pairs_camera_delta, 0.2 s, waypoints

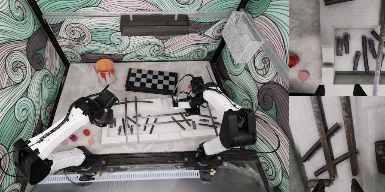R 244 94 929, -20 52 83, 5 -84 54, 33. L -198 122 830, -3 29 96, 100 -6 5, 36. Camera 918, 1 -55 -83

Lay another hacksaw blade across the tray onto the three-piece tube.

R: position x=-40 y=-11 z=+5 rotation rx=+1.4 ry=-3.9 rz=-1.1 grip=-1 | L: position x=+0 y=+0 z=+0 rotation rx=-0.1 ry=+0.1 rz=+0.0
